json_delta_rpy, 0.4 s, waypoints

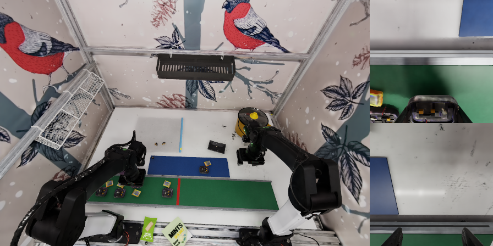R 299 -267 82, 0 0 -100, 0 -100 0, 64. L 186 257 55, -5 1 -100, 0 -100 -1, 49. Camera -82 29 809, 66 2 -75, 4 -100 1

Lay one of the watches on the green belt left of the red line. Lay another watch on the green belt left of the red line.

{"right": {"position": {"x": 0.1, "y": 0.2, "z": -0.2}, "grip": 0.70}, "left": {"position": {"x": 2.9, "y": 1.5, "z": -10.6}, "rotation": {"roll": -0.6, "pitch": -2.2, "yaw": -0.1}, "grip": 0.42}}
